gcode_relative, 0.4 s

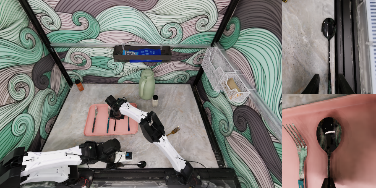R 383 116 18, 22 25 -94, 0 -97 -25, 4. L 68 38 74, -1 -53 -85, -100 0 1, 33. Camera -116 -58 877, 65 -1 -76, -1 -100 1

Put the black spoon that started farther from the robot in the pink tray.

T1 G91 G1 X-0.3 Y-0.3 Z-0.4 A-0.2 B0.2 C0.2 S0.0
